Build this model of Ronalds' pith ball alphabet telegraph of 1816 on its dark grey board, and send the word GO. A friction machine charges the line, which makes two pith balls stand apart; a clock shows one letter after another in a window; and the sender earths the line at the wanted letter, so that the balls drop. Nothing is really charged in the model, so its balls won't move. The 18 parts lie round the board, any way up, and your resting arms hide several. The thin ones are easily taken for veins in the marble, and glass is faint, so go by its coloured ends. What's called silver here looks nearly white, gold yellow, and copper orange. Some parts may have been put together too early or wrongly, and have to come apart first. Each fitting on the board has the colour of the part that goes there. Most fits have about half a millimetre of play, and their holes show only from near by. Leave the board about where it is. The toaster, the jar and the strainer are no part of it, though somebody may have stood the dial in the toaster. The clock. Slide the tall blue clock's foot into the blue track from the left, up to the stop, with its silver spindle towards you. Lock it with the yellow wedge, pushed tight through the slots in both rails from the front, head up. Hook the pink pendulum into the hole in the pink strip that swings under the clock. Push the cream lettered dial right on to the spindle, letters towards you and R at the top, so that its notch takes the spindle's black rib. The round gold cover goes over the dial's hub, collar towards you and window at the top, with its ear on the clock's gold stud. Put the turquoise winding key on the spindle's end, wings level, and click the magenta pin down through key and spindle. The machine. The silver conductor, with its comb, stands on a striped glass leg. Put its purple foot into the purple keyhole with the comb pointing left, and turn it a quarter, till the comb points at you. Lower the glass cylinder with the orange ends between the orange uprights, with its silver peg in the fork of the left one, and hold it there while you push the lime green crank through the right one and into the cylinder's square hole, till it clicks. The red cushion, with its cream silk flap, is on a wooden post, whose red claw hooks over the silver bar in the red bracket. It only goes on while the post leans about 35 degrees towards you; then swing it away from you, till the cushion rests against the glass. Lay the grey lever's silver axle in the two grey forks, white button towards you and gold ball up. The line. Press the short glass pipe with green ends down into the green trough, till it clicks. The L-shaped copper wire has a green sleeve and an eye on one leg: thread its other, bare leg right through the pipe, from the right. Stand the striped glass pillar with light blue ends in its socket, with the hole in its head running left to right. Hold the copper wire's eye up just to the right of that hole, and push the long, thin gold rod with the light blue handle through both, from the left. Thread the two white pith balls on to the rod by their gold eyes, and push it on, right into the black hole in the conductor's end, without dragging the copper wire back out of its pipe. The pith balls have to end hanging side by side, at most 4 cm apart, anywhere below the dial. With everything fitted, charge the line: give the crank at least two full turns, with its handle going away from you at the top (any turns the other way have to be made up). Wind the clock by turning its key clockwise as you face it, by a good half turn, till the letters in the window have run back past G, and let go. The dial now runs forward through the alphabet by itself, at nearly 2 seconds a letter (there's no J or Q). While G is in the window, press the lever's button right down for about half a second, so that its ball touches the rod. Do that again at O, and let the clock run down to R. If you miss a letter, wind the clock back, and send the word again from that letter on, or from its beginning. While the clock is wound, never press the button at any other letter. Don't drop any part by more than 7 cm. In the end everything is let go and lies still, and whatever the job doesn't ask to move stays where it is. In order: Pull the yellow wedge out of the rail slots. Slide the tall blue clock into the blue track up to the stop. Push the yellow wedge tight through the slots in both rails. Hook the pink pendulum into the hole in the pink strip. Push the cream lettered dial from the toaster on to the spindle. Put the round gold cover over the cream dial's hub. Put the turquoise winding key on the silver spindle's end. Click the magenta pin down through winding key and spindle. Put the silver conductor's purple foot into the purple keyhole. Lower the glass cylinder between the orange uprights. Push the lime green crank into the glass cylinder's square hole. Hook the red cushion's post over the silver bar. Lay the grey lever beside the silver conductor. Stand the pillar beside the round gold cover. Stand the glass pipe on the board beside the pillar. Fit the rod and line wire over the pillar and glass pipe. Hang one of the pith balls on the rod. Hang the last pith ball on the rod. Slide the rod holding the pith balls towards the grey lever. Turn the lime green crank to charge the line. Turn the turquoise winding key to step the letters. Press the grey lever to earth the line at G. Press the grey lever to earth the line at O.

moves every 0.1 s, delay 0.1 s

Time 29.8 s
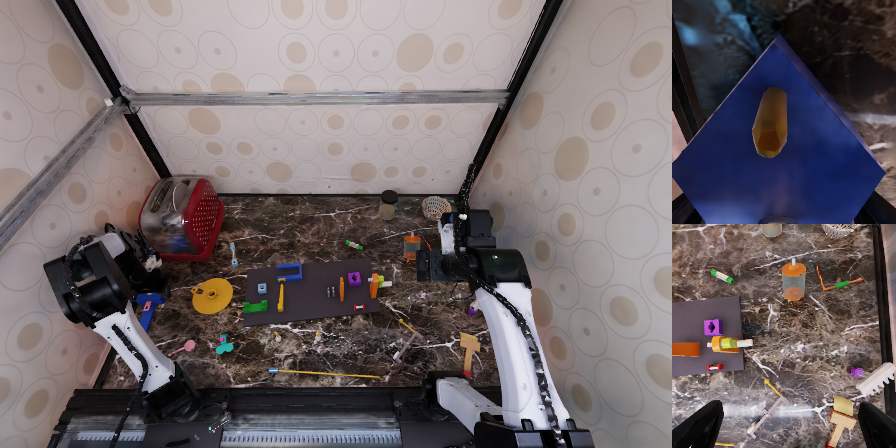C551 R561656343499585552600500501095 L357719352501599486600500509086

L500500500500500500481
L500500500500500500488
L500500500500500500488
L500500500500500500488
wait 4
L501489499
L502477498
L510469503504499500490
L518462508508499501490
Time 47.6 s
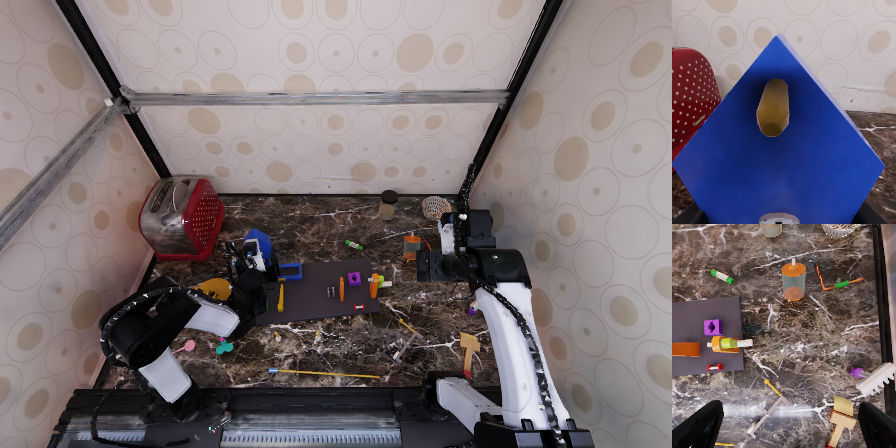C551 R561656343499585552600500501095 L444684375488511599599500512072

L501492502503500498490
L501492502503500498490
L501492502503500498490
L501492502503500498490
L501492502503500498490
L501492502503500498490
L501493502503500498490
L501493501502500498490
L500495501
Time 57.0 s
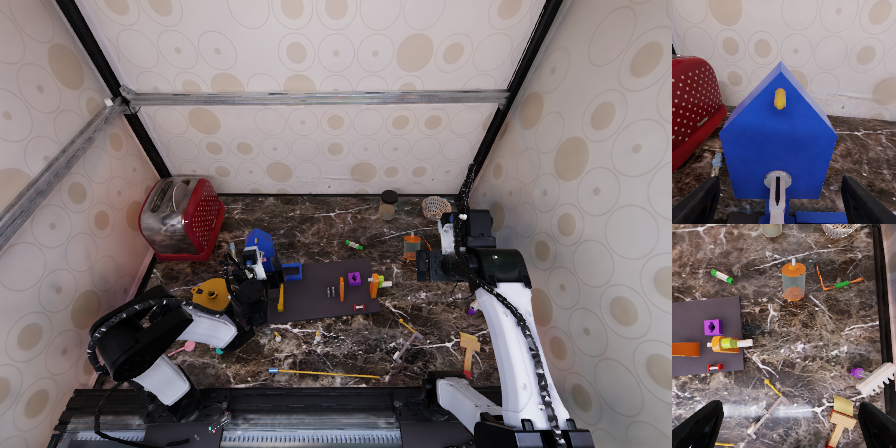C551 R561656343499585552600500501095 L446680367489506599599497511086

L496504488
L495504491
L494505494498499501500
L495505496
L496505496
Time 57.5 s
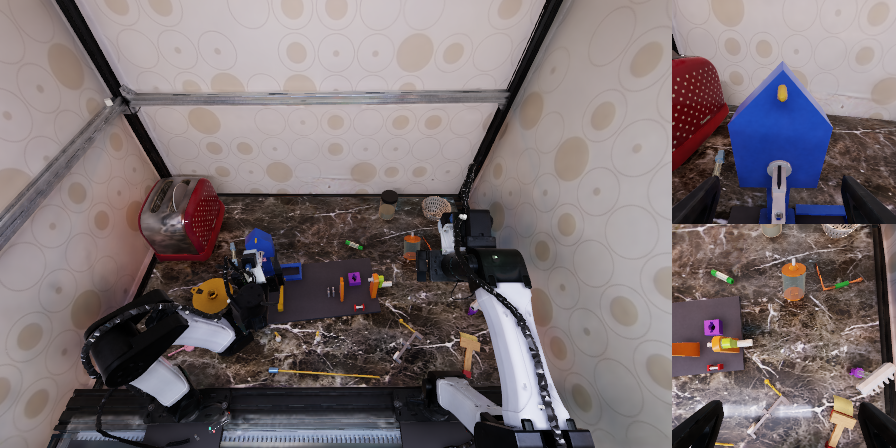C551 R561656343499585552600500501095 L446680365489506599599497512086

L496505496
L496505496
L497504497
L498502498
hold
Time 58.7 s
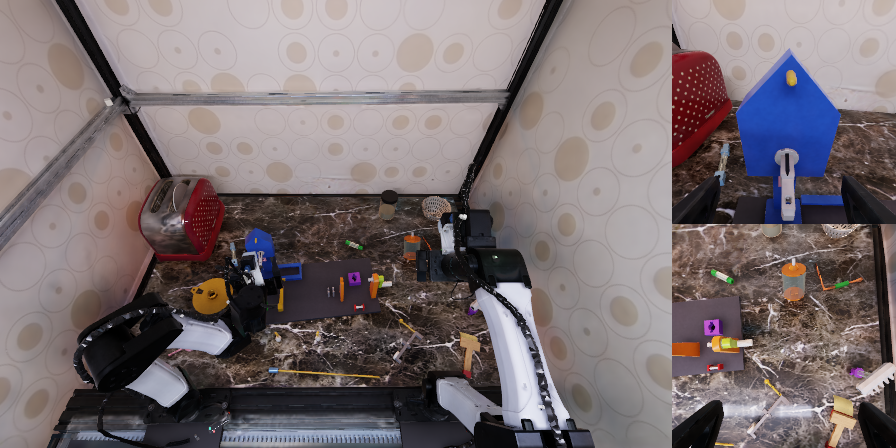C551 R561656343499585552600500501095 L445681363488511599599499512086

L498499488479499502500
L497498494477498503500
L496499495474499503500
L497497497471500502505
L497494497470501501505
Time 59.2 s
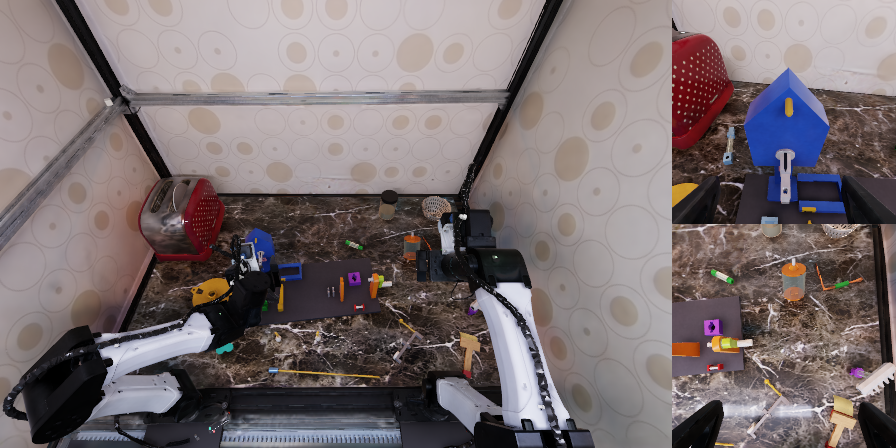C551 R561656343499585552600500501095 L446674360488531594599498513087

L496493498469500500500
L496494497468501499500
L497497497467501499500
L497501497465502499500
L498503497464502499500
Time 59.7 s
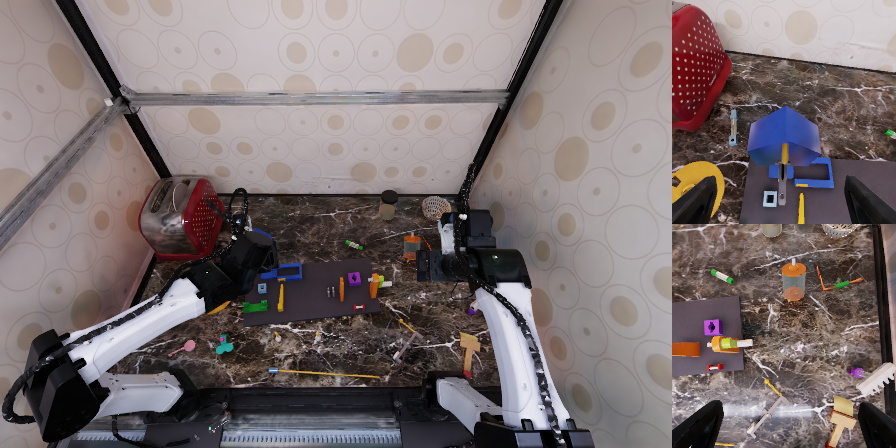C551 R561656343499585552600500501095 L446664363489558581599498515091

L498503497463502498500
L499505499463501497500
L499508501464501496500
L498516505469500497500
L497522508474500497500
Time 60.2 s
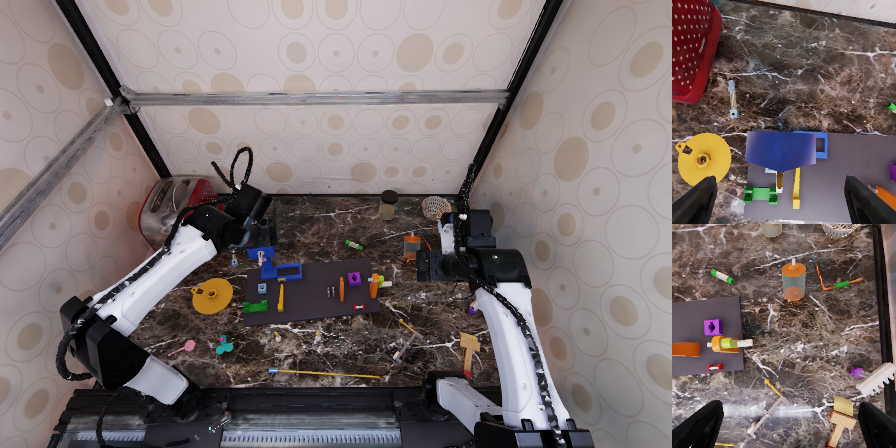C551 R561656343499585552600500501095 L446660369492583555599498517091

L498521502482501498500
L500513498488502499500
L501505496494502499500
L501501498496502500500
L501501501497502500500
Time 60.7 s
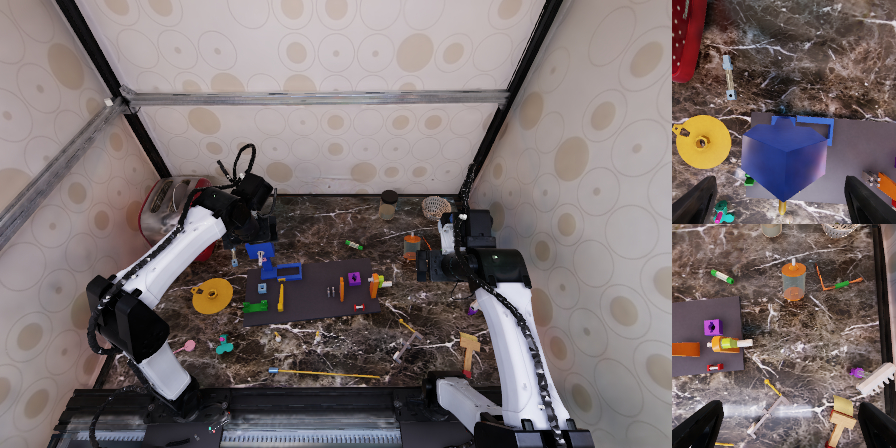C551 R561656343499585552600500501095 L445665370493592539598499519091

hold
L501502502
L499503501
L499502500
hold
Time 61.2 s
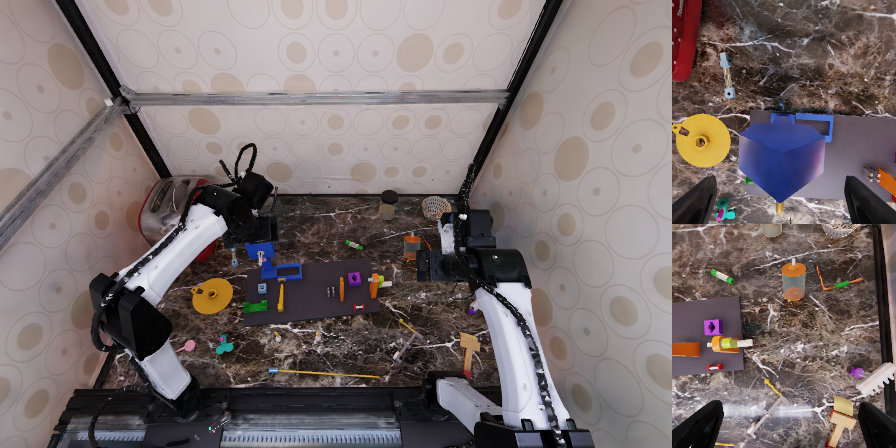C551 R561656343499585552600500501095 L445666370494593537599500517091

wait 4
L500507504501501500500
L499515507501502501500
L500515507
L500518507
L501517508501502500500
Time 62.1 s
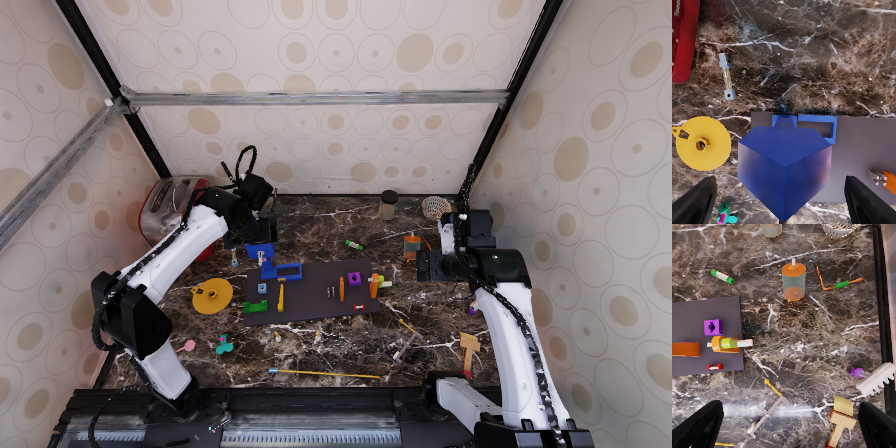C551 R561656343499585552600500501095 L445668371494593537599501516091

L500518508
L500515507
L501513507
L502512506
L501514505
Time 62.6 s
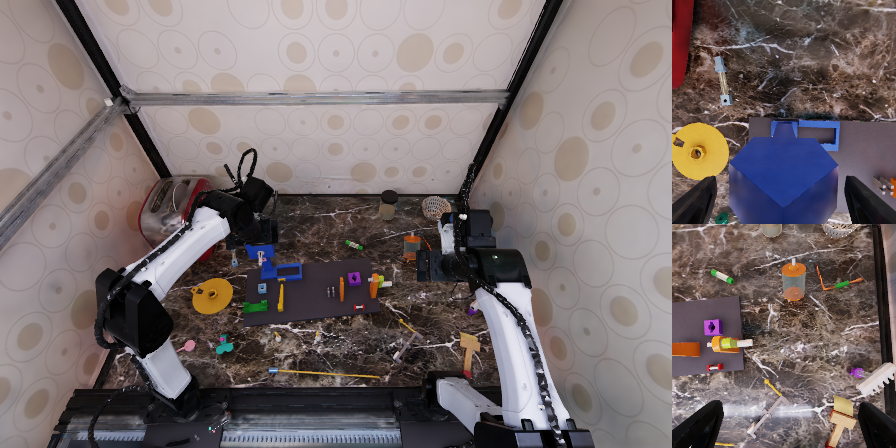C551 R561656343499585552600500501095 L444672373494592538599501514091

L500515504
L500515505
L501512504
L501510503
L501508501
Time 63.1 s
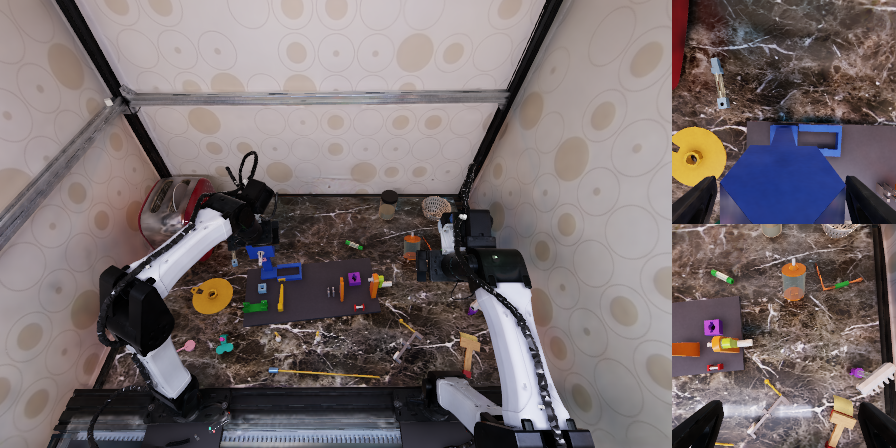C551 R561656343499585552600500501095 L444675375494592538599501514091

L501507501
L500506500
L500506500
L500505500
L500503500
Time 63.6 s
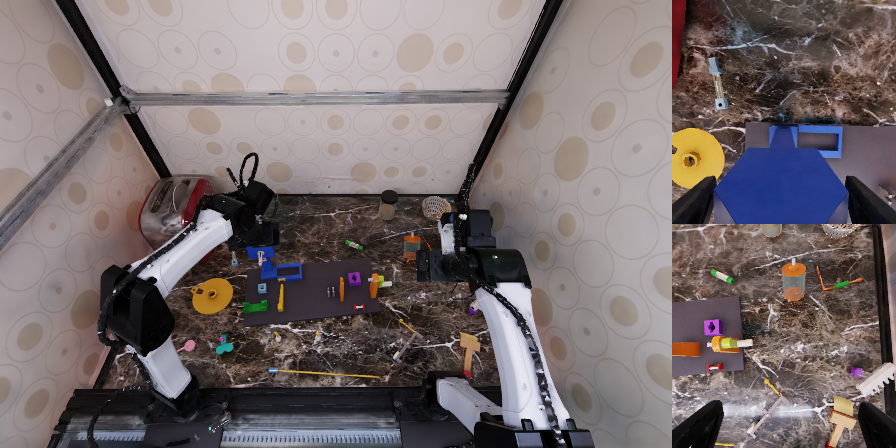C551 R561656343499585552600500501095 L444676375494592538599501514091

hold
hold
L500500500501500500468
L500499500501500500468
L500499500500500500483
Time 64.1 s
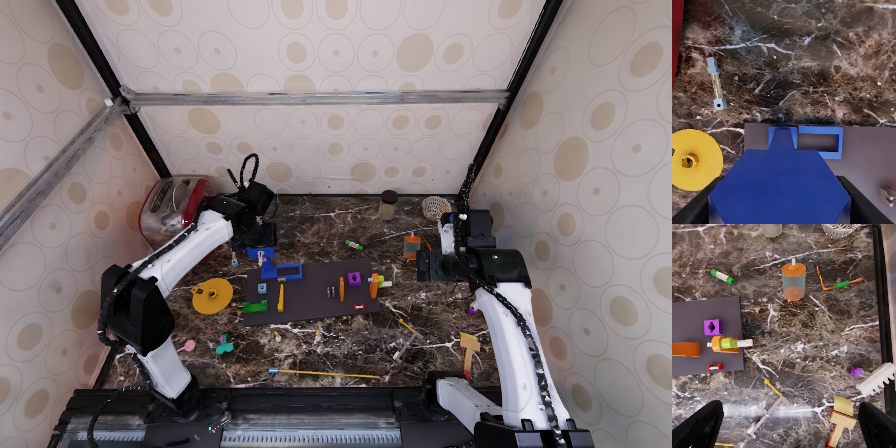C551 R561656343499585552600500501095 L445677375494592538599500514074

L500499500500500500488
L500499500500500500488
L500499499500500500488
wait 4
L499491498
L499483496499500501490
L499480496499501500490
L500477498501502499490
L501484500
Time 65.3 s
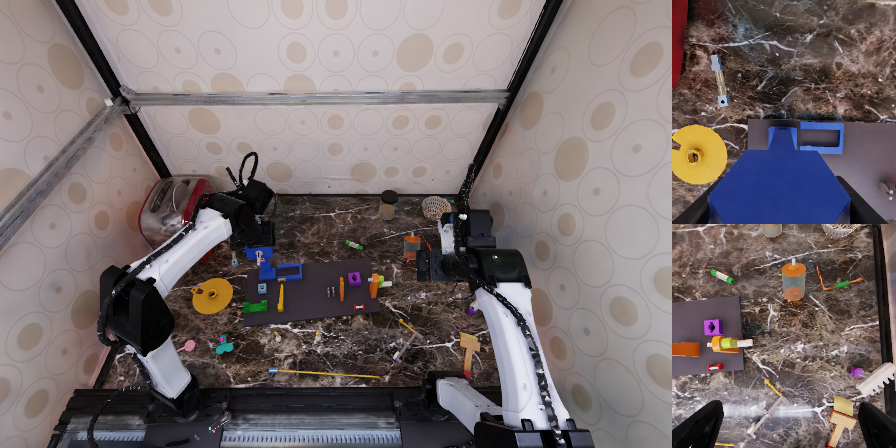C551 R561656343499585552600500501095 L444675374494593537599501514072

L500488500
L500488501
L500488503
L500488503
L500487503
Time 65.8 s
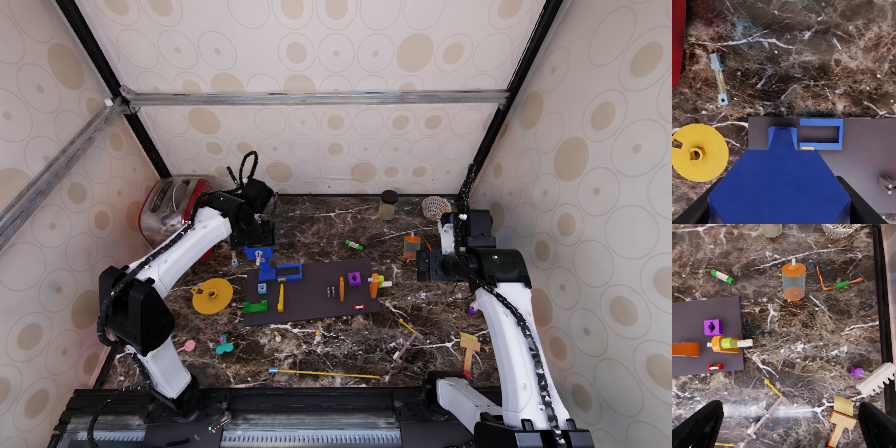C551 R561656343499585552600500501095 L444674373494593535599501512072

L501488503
L501490502
L500494501
L500497500
L500497499
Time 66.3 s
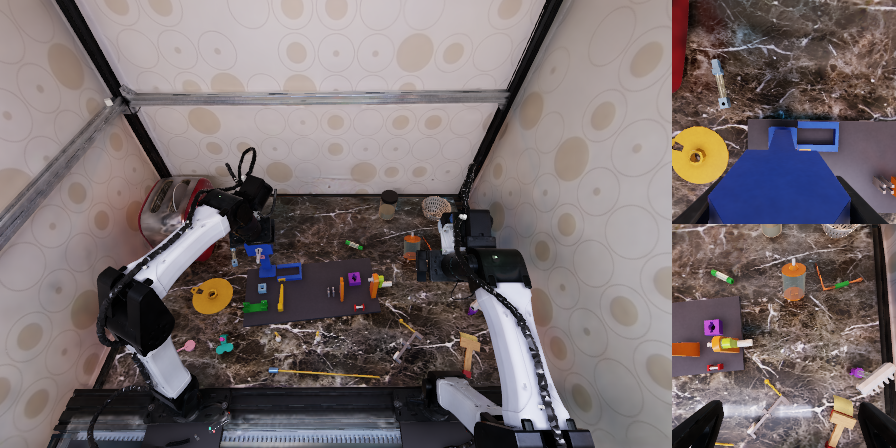C551 R561656343499585552600500501095 L444672374495593537599500512072

L500497499
L500497500
L500499500
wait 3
L501504500
L502507499
L503510499500501501490
L502510499
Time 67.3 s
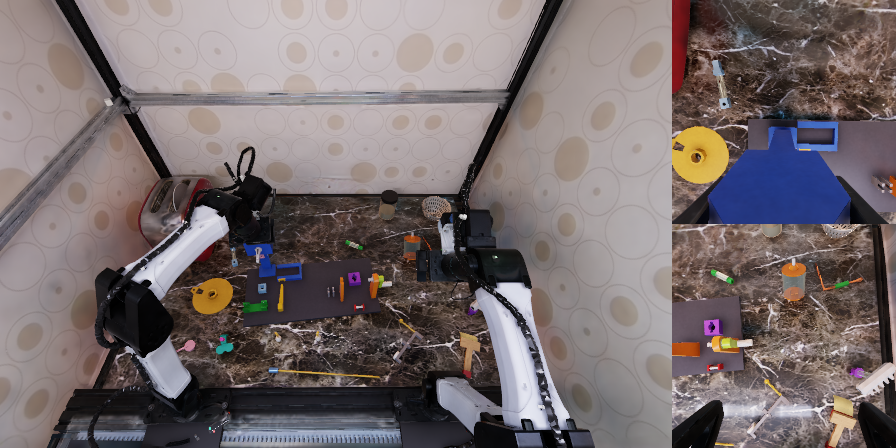C551 R561656343499585552600500501095 L444671374495592538599500512072

L502512500
L502512501
L502514500
L502512500
L502508501
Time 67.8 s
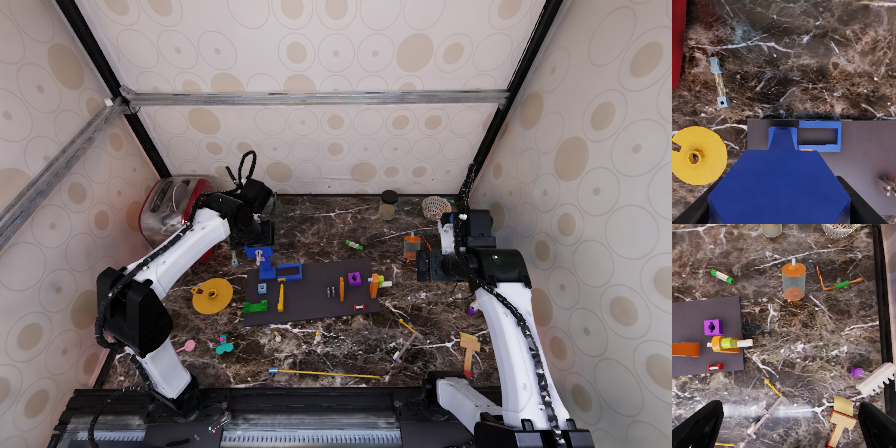C551 R561656343499585552600500501095 L444674374495593537599500512072

L502505501
L502504501
L502504501
L501504500
L501504500
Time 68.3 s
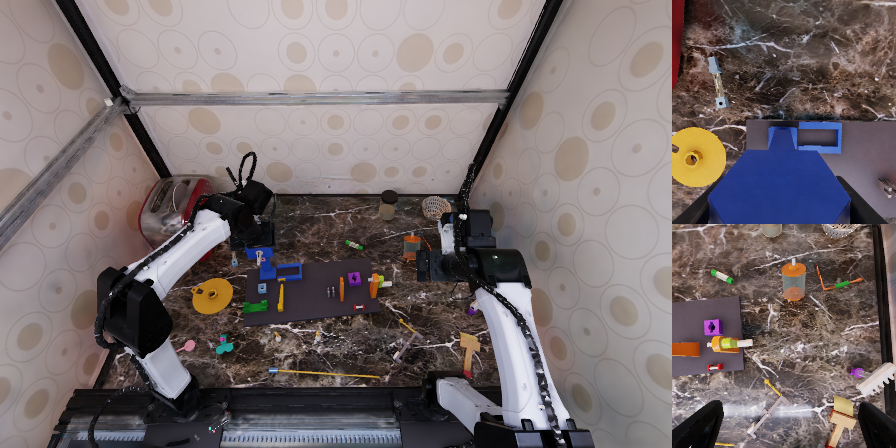C551 R561656343499585552600500501095 L444675374495593538599500512072

L500503500
hold
hold
hold
hold
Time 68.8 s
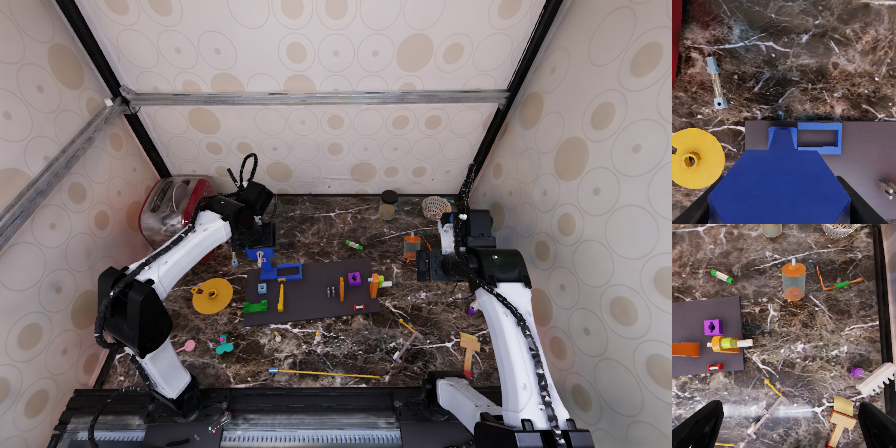C551 R561656343499585552600500501095 L445676374495592538599500512072

hold
L500502500
L500503500
L501504500
L501504500
L501503500
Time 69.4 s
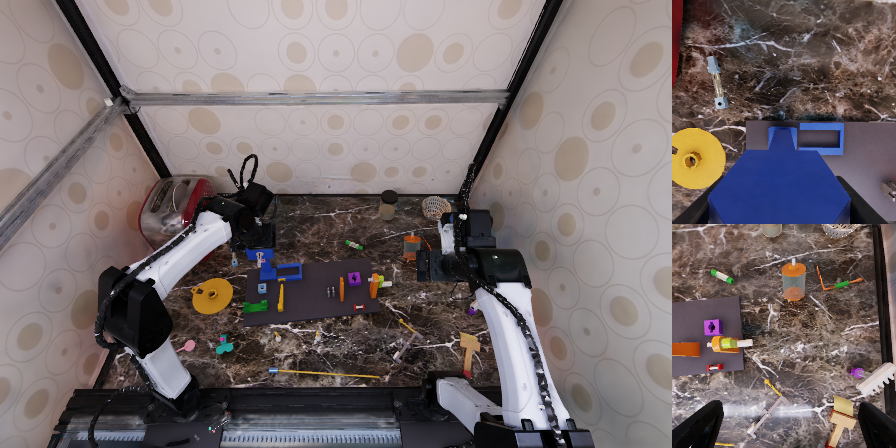C551 R561656343499585552600500501095 L444677374495592538599501512072

hold
hold
hold
hold
L500501501500500500516
L501501501500500500516
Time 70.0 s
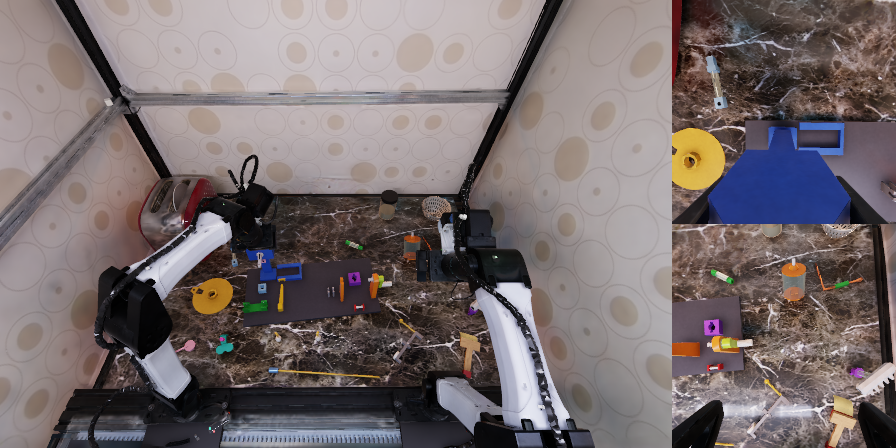C551 R561656343499585552600500501095 L445677374495592538599501512073

L500501500500500500512
L500502498
L499503497
L499503497
L500492493
L500482489
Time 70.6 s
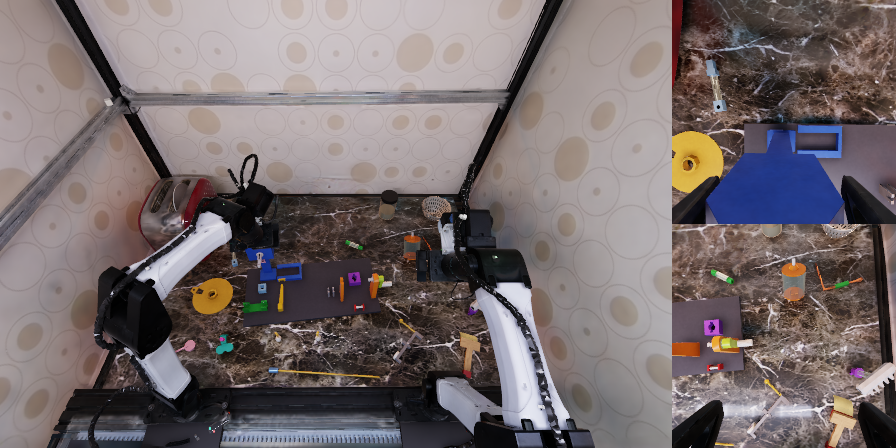C551 R561656343499585552600500501095 L445677375495592539599500512086

L501471485
L501462485
L499471488
L497484491
L496497493497498501500
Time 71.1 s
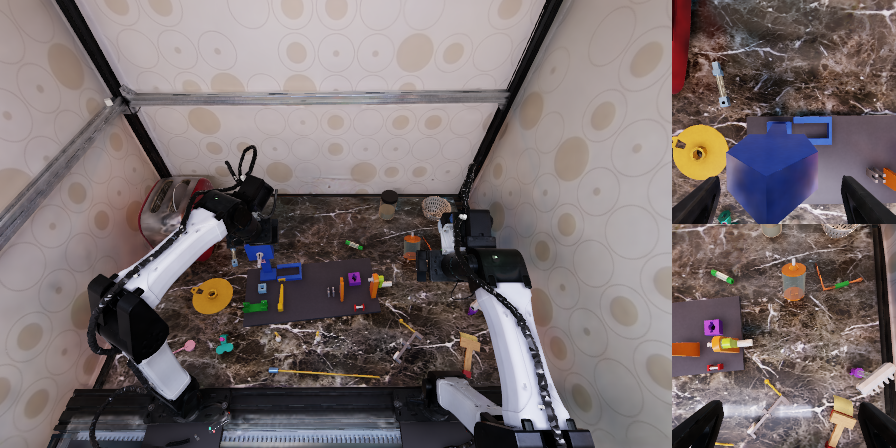C551 R561656343499585552600500501095 L446667371496591540600500510086

L497500497497498501500
L498499499
hold
hold
L500502501
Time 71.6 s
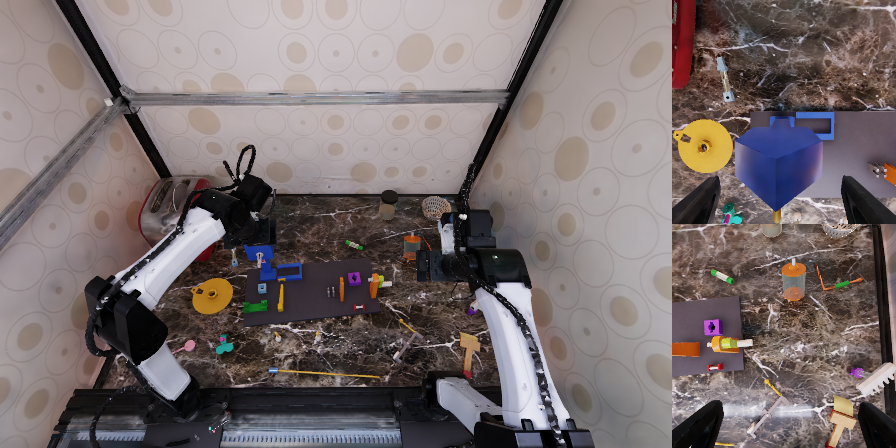C551 R561656343499585552600500501095 L445666370495592539599501510086

L500504501
L500504501
L500504501
hold
hold
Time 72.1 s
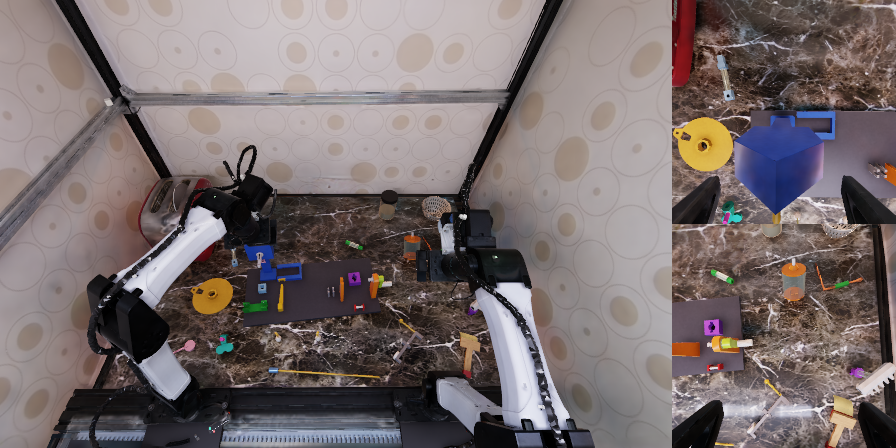C551 R561656343499585552600500501095 L445667370495592538599501511086

hold
L500494492499501497490
L499488484497502494490
L497487473496504489480
L495486464496506484485
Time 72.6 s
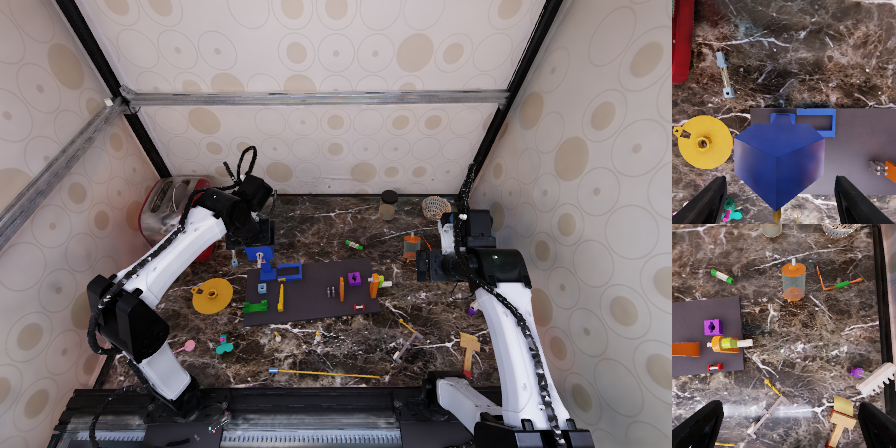C551 R561656343499585552600500501095 L445667368496593536599500511073

L489495460496507480477
L487507461495509478485
L488522473494510476477
L491530484495511475485
L499523494499511479492
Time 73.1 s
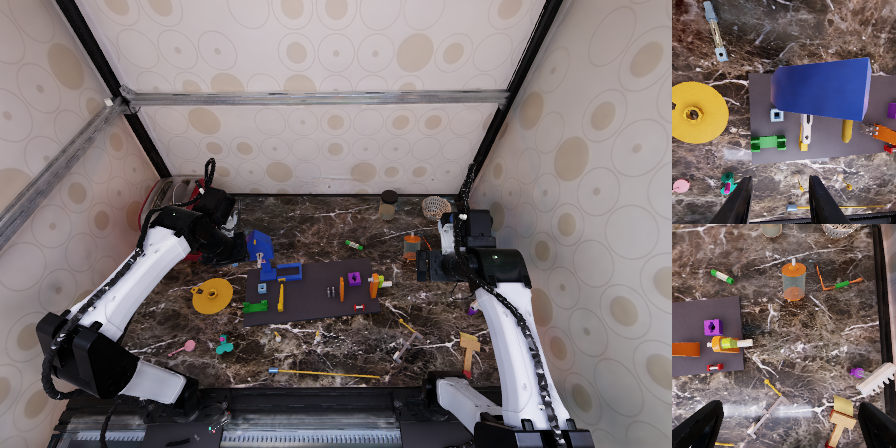C551 R561656343499585552600500501095 L436669355516595528598481511037

L503522503501511480484
L504521510503511480484
L500527512502510480492
L498534516500508481490
L502537519499508482490
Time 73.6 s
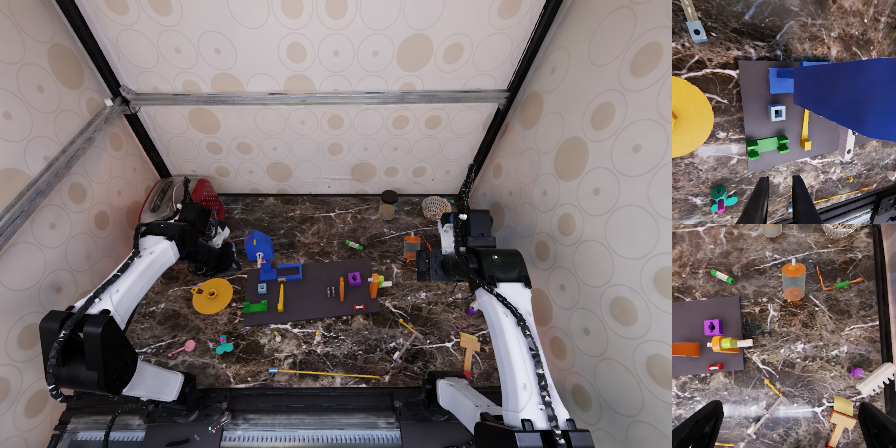C551 R561656343499585552600500501095 L431682355535591521592462509015

L504535522500508482500
L506523517502507486500
L507522517502506486500
L509523518502505486500
L508530522500504486500
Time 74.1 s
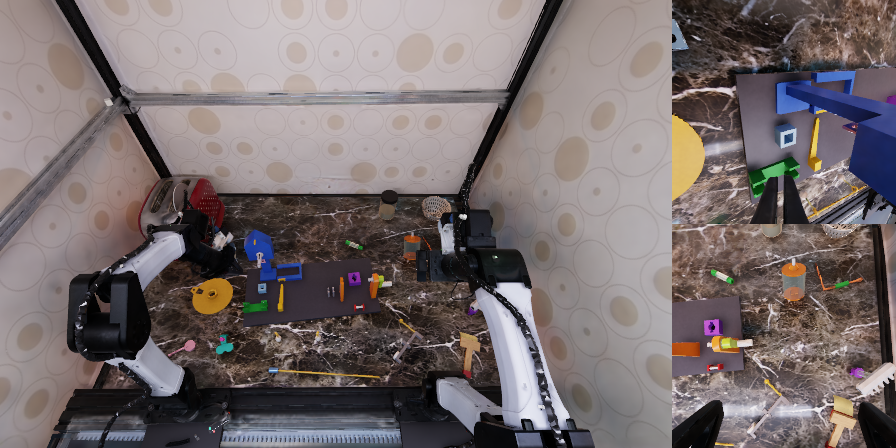C551 R561656343499585552600500501095 L429696362548586514586450509006

L507521517501504488500
L510514517503504489500
L512507518505503490500
L513509519504503490500
L513511515502503491500
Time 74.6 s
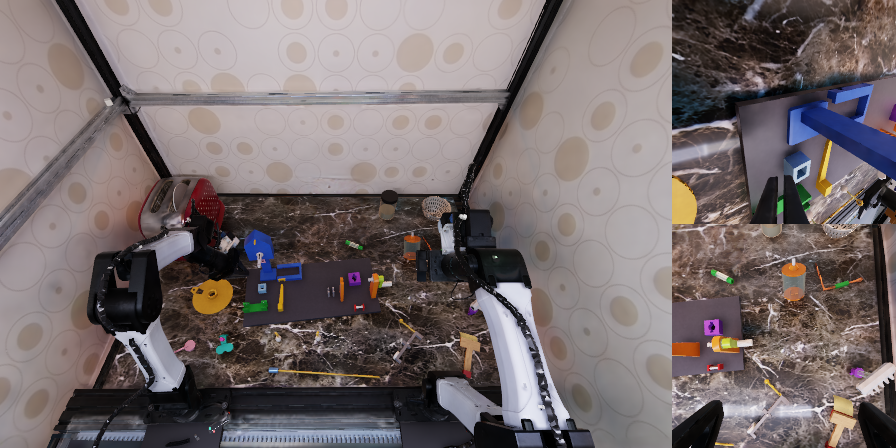C551 R561656343499585552600500501095 L430708367555583510582444510006

L512505511502503492500
L511502508502502492500
L511500506502502492500
L512502504502502493500
L512503503501502493500
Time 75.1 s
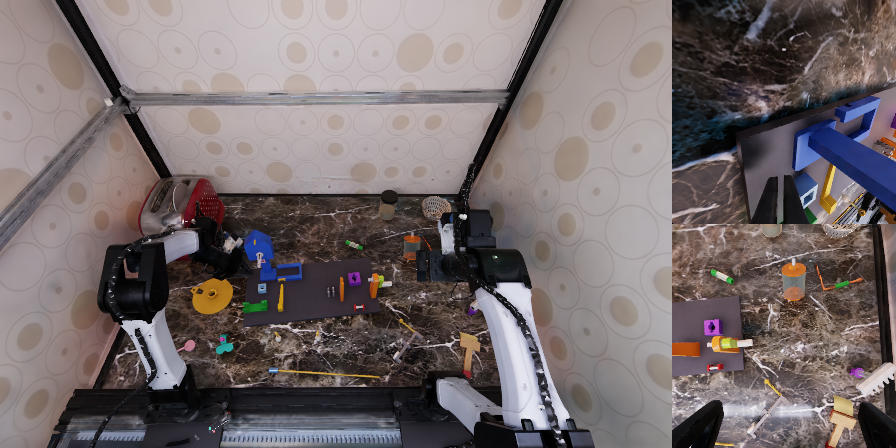C551 R561656343499585552600500501095 L431712370558581509580441511006

L512503503501502493500
L512504502500502493500
L511503502499501494500
L511499502500501494500
L510496502501501494500
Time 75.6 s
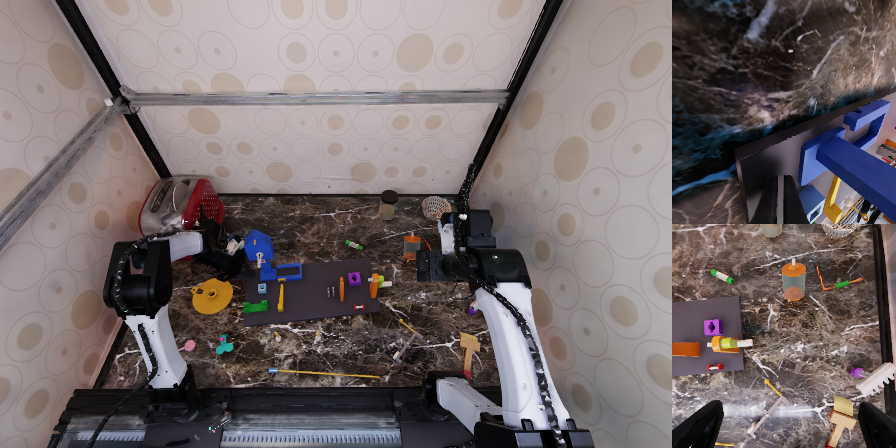C551 R561656343499585552600500501095 L433716371559581507580441511006

L509495502501501494500
L508495501501501494500
L508495501501501494500
L508495501501501494500
L507496500501501495500
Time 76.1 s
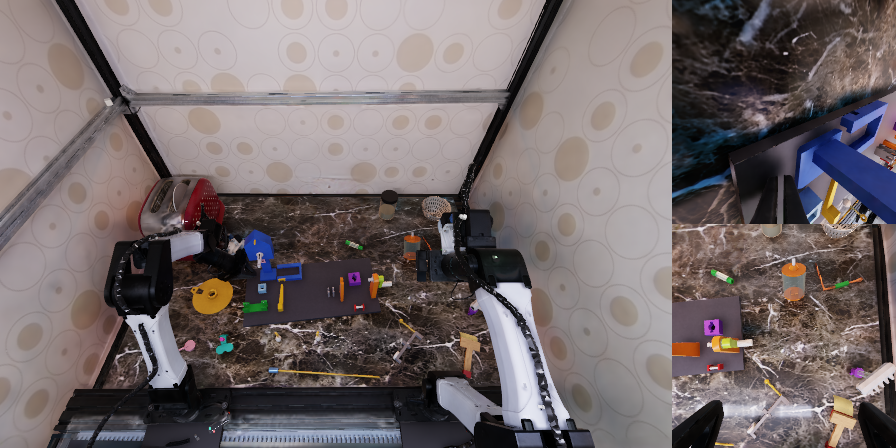C551 R561656343499585552600500501095 L434715371560580508579439510006

L505497500501501497500
L503499500
hold
hold
hold
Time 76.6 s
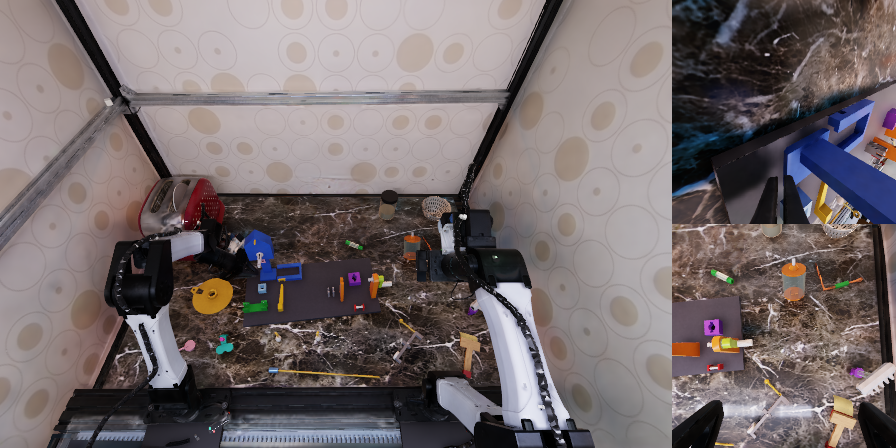C551 R561656343499585552600500501095 L435714372563577508577436509006

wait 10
L502502499
L504504499
L506506499499500499500
L505506498
L505505498
L507502499
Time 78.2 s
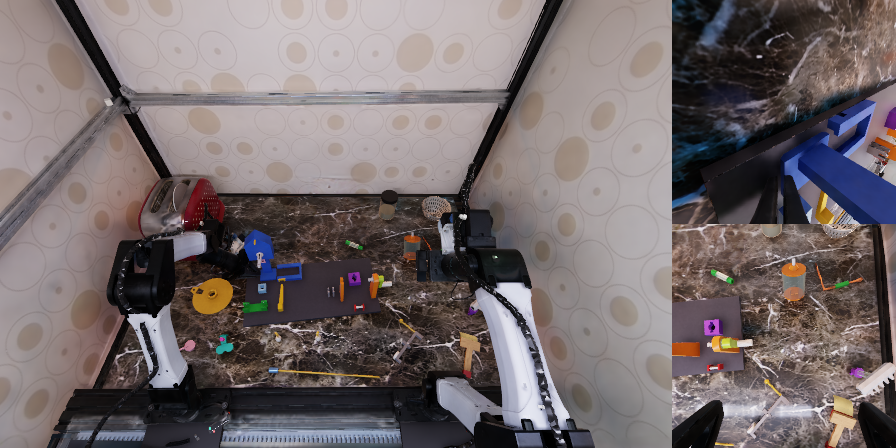C551 R561656343499585552600500501095 L437716372563577508577436507006

L510501500
L508501500
L507501500
L508501499
L510501500
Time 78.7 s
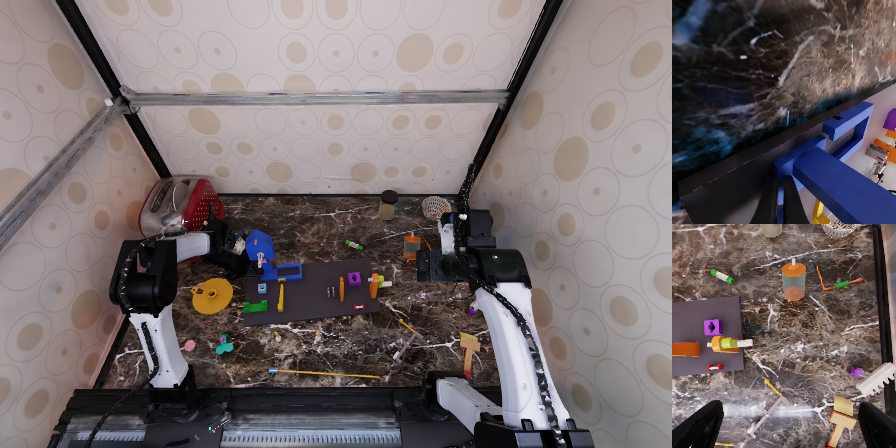C551 R561656343499585552600500501095 L439716372563577508577436507006

L509501499
L509501499
L509501499
L510501499
L508501499
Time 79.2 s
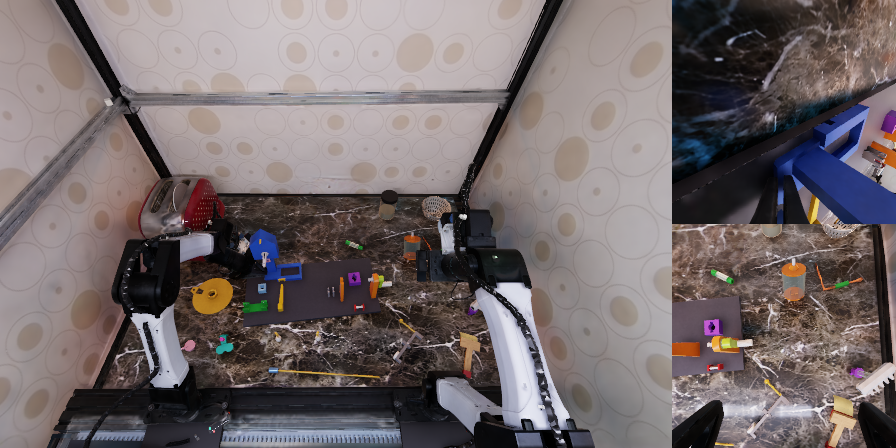C551 R561656343499585552600500501095 L442716373564577508576436507006

L508501499
L508501500
L510501500
L508501500
L508501501
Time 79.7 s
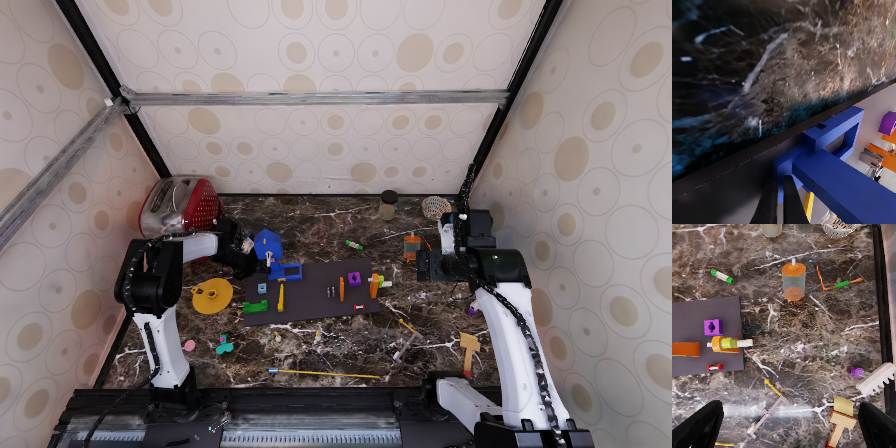C551 R561656343499585552600500501095 L445716373564577508576436507006

L508501501
L510501501
L509501501
L509501502
L508500502
